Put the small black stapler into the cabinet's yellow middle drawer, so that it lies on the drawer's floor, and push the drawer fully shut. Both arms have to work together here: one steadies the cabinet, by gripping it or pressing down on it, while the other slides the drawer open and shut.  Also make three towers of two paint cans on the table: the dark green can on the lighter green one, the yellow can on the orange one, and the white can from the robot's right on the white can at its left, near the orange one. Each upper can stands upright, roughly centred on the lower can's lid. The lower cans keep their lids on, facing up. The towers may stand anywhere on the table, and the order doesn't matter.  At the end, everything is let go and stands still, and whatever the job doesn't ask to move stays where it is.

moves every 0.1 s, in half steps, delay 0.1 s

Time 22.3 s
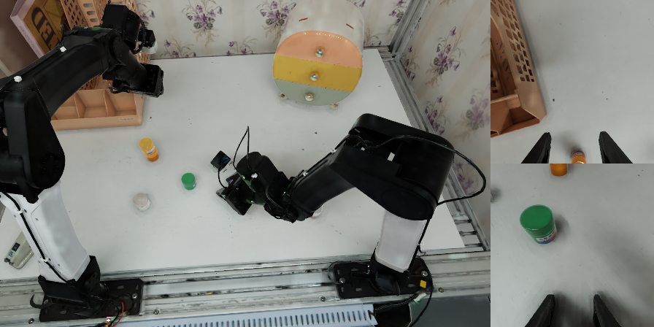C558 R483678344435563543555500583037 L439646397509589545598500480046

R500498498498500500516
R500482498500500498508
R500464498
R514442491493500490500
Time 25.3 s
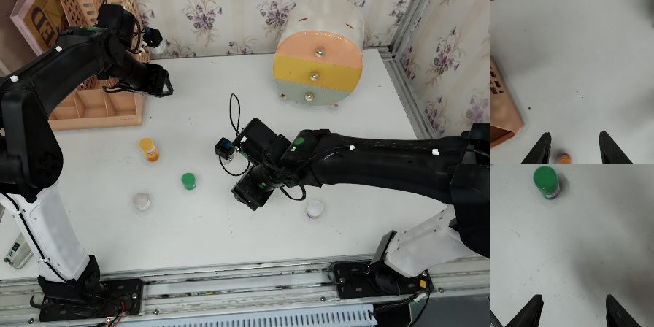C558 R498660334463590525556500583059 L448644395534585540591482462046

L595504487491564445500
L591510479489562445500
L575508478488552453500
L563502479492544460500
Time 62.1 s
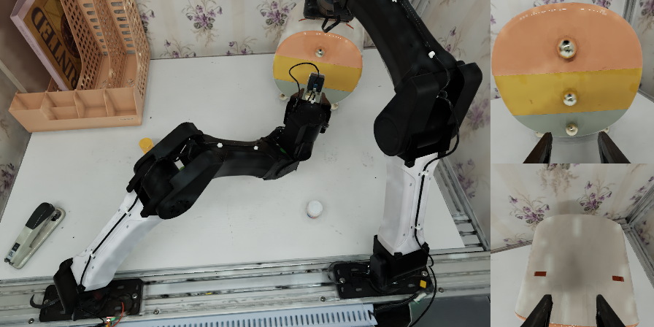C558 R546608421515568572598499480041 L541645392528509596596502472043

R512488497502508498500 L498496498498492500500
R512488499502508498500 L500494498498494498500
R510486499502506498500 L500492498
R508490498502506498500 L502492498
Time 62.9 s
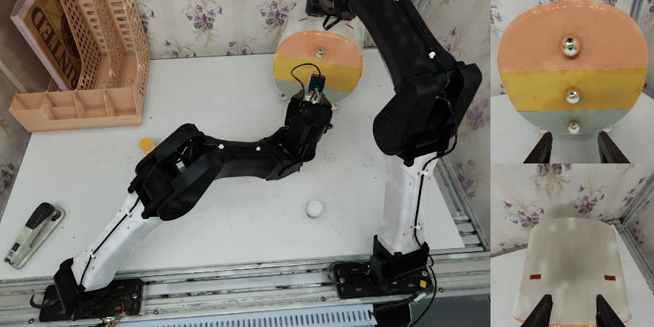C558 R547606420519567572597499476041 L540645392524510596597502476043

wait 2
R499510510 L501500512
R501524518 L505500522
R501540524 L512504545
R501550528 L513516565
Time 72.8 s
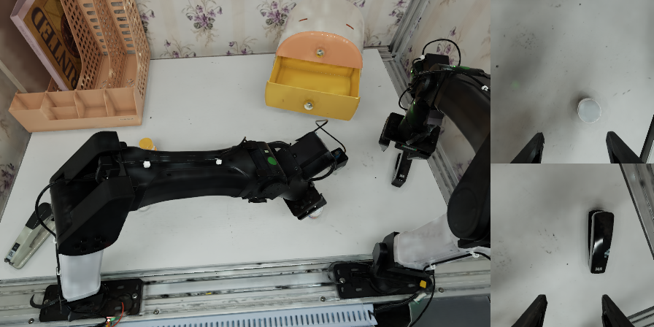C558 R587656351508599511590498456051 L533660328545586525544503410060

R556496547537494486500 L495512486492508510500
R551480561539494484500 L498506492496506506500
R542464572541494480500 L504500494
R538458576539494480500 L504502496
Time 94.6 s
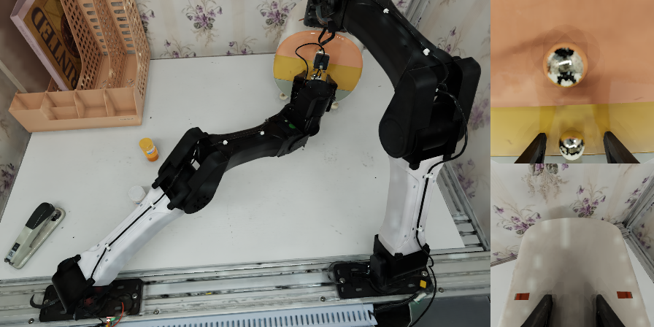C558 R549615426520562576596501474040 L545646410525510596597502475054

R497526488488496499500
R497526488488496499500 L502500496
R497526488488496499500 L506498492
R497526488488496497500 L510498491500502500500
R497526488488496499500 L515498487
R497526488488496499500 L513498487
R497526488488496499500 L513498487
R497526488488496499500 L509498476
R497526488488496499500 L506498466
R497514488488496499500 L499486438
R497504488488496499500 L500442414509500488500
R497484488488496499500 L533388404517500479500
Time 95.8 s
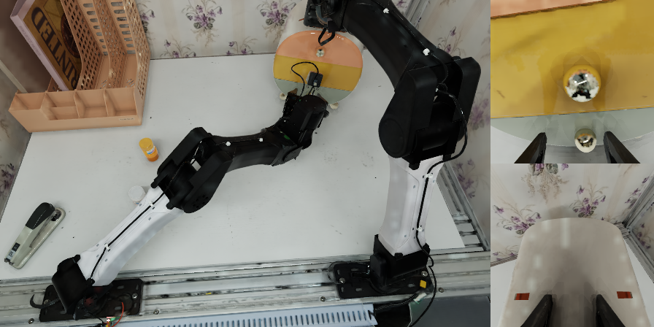C558 R549615426520562576596501474040 L540663407521522595596511476054

R497464488490496499500 L573346404524502469500
R493436474492496500500 L599346413524504467500
R490408459 L596372423517504473500
R490392451 L573390446515500475500
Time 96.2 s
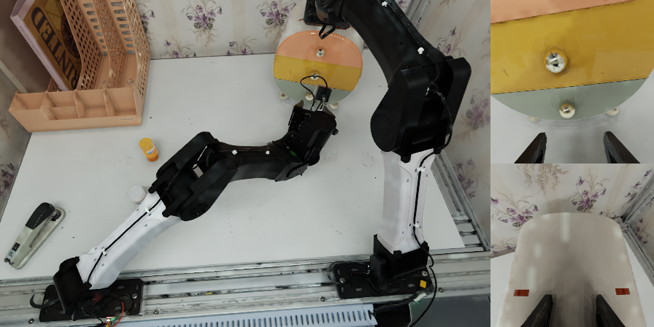C558 R549615425521567571597498474040 L544660396522519596596511476054

R488376455514498505500 L552418461511500481500
R490378467522500505500 L529456473505498488500
R495388480524500507500 L523474477502500492500
R498402494526502507500 L525474475502502494500
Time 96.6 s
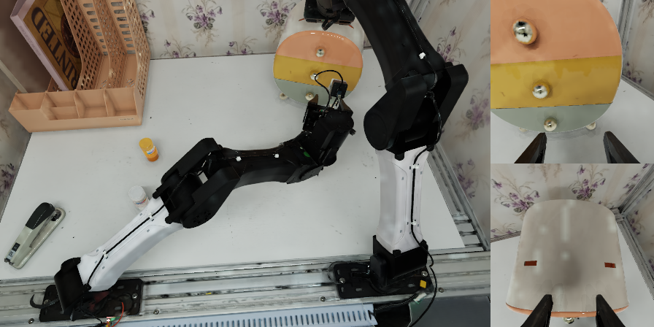C558 R547609418520574564597493477040 L552649391523512597597504476054

R500410504528502507500 L527468475504502492500
R500416508530502508500 L527462475504504490500
R497414512532502508500 L527462475504504490500
R497410514534502508500 L523464479504502490500
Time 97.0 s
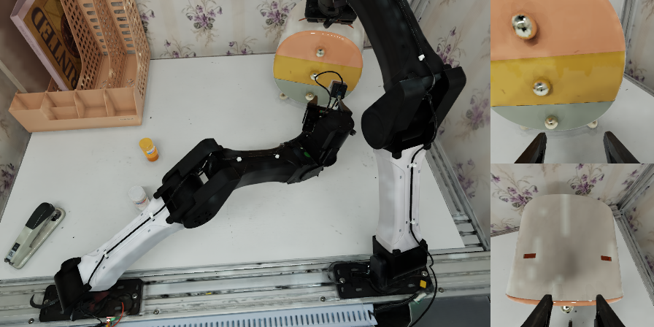C558 R547608415521576562597492477040 L551650391522512597597505477054

R497410514534502508500 L519470481504502492500
R497412514534502508500 L513478489502502494500
R499420512530502508500 L502490498
R502432508526502505500 L498492504
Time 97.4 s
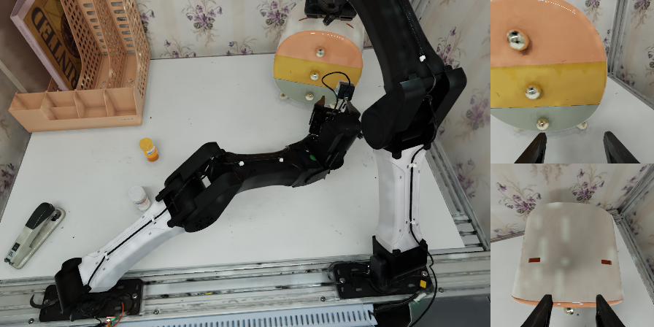C558 R546605417520573565597494477040 L555647388524510596597502475054

R504446504520502505500 L496492506
R502466502512502503500 L496492506
R500492502 L496492506
R498512504 L496494504
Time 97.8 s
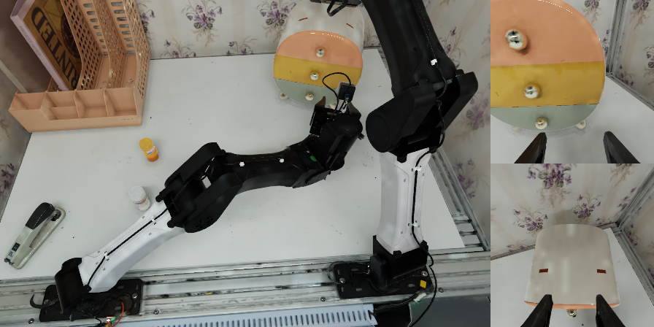C558 R547595417519565573597499476040 L555647388524510596597502475054

R498520504 L496494504
R498520504 L498494502
R498520504 L500494500
R498520504 L500494498
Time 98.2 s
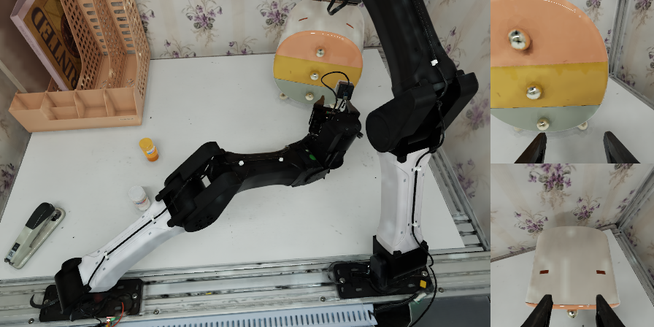C558 R547595417519565574597500476040 L555647388524510597597502476054

R498518502 L502494498
R498518502 L500494498
R498516502 L500494498
R500512500 L500494498
R500506498 L500496498
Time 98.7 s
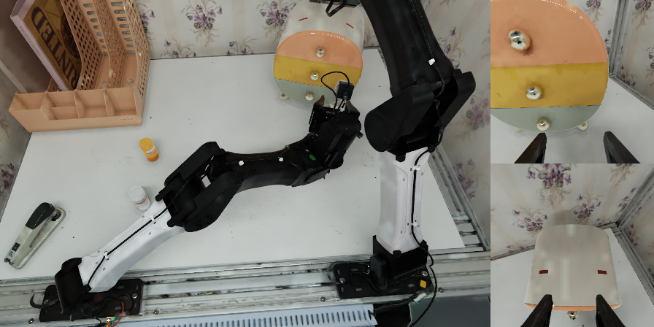C558 R546597418519566573597499476040 L555647388524510597597502476054

L500496498
L500496498
L500496498
L502496498
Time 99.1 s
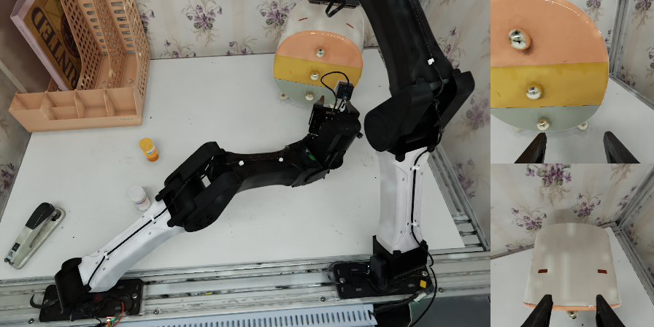C558 R546597417519566572597499476040 L555647388524510597597502476054

L502494500
L502494500
L502496500
L502496500
hold
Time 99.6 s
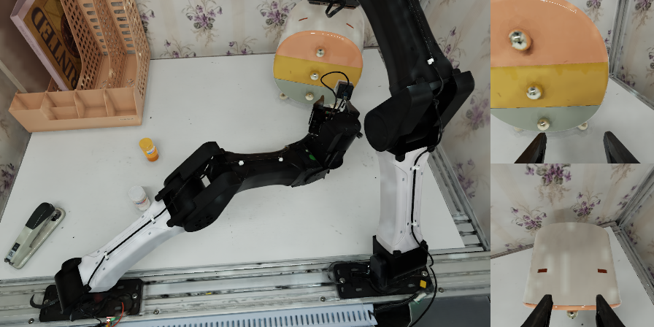C558 R546598417519567572597498476040 L555647388524510597597502476054

hold
hold
hold
hold
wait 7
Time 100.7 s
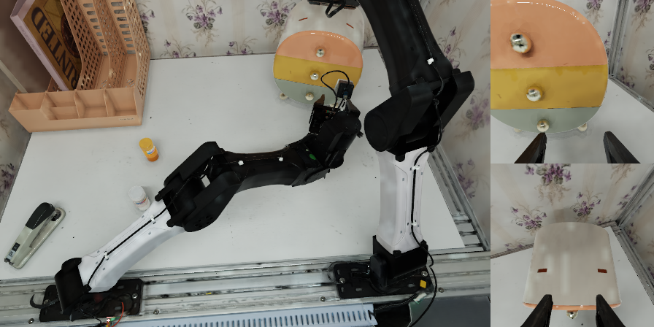C558 R546598417519567572597498476040 L555646388524510597597501476054

done
